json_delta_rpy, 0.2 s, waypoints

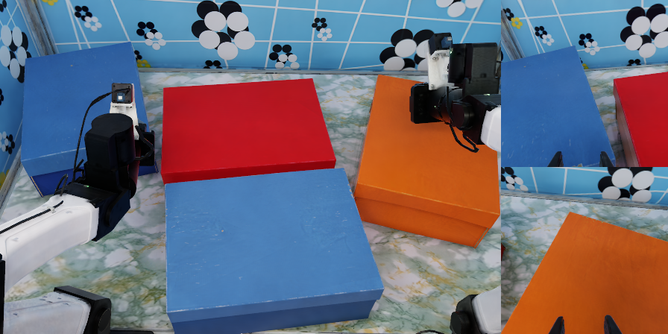R 421 -272 201, 81 6 -58, 10 -99 4, 27. L 344 275 197, 96 14 -24, 11 -98 -14, 26. Camera -262 38 791, 65 2 -76, 2 -100 0

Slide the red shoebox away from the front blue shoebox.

{"right": {"position": {"x": -1.8, "y": 62.9, "z": -10.2}, "rotation": {"roll": -7.2, "pitch": 7.1, "yaw": 22.5}, "grip": 0.00}, "left": {"position": {"x": 2.0, "y": -8.2, "z": -7.2}, "rotation": {"roll": -6.4, "pitch": 12.4, "yaw": -7.1}, "grip": 0.00}}
